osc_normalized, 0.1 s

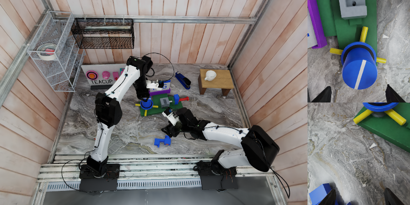R 220 -52 72, 37 60 -71, 74 -65 -16, 67. L 379 70 151, -1 -15 -99, -100 -8 3, 71. Camera -180 50 950, 54 -3 -84, -3 -100 2

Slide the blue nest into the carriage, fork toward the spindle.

[-0.045, -0.053, -0.005, 0.028, -0.083, 0.186, -0.50, 0.000, 0.000, 0.000, 0.000, 0.000, 0.000, -0.51]
